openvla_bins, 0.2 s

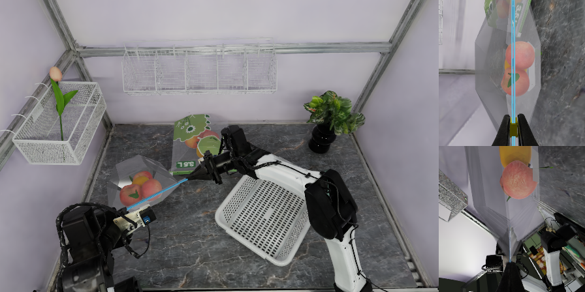R -92 97 791, -92 38 -5, 35 90 25, 1. L -266 186 703, 1 -26 97, 34 91 24, 7. Camera 872, 0 -64 -77

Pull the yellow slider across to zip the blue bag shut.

129 127 128 128 128 128 0 121 131 126 130 126 126 0
